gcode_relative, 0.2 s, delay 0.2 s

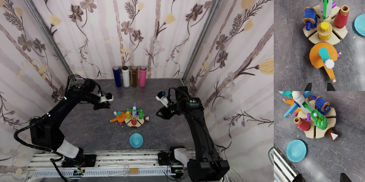R 210 -210 248, 28 53 -80, 65 -72 -24, 45. L 293 126 200, 5 -65 -76, -100 -2 -6, 19. Camera -141 -59 877, 64 -1 -77, -2 -100 0

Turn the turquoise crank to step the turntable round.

T1 G91 G1 X0.0 Y0.0 Z0.0 A0.0 B0.0 C0.0 S45.8
T2 G91 G1 X-1.1 Y-0.9 Z-5.9 A0.0 B0.2 C0.0 S17.6
